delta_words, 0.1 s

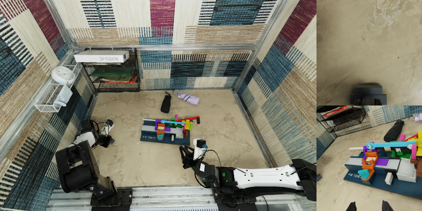R 120 695 292, -44 26 86, 85 42 32, 29. L -310 823 407, 20 87 45, 91 0 -41, 13. Camera 863, -1 78 63, 100 1 0

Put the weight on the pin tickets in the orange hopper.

R right 0 tipaway 0 close 1 L up 8 near 1 close 6
